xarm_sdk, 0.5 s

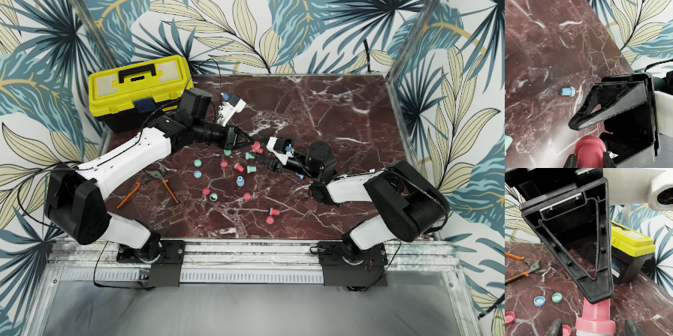R 262 -22 194, 40 91 1, 88 -39 26, 43. L 268 5 220, 11 -86 -50, -60 -46 66, 17. Camera -159 -24 879, 46 2 -89, 1 -100 -2
right.set_servo_cartesian([261.8, -21.9, 194.3, 88.2, -74.8, 157.9])
right.set_gripper_position(397)
left.set_servo_cartesian([268.1, 5.1, 219.9, 127.5, -34.1, -16.2])
left.set_gripper_position(156)

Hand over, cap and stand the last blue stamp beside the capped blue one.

right.set_servo_cartesian([249.0, -51.9, 186.6, 93.8, -75.2, 152.0])
right.set_gripper_position(406)
left.set_servo_cartesian([268.0, 17.1, 219.9, 129.8, -34.1, -17.2])
left.set_gripper_position(0)
